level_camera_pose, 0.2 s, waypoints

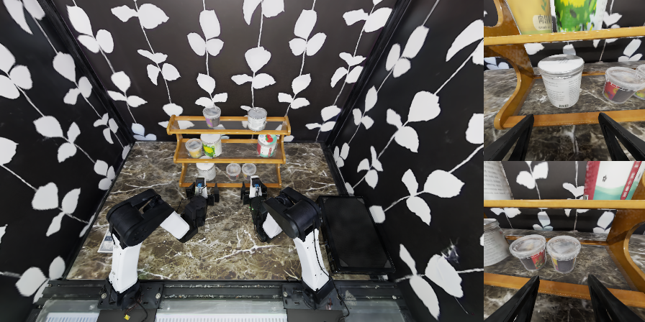R 51 728 469, -14 10 98, 99 2 14, 70. L -159 731 460, 1 19 98, 100 5 -2, 93. Camera 797, 1 77 64, 100 -1 0
R513682367486510598599502514070 L460683365501519598600505498093

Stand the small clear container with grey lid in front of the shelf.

R513685367486514598599500514071 L460680366500514599600501499094
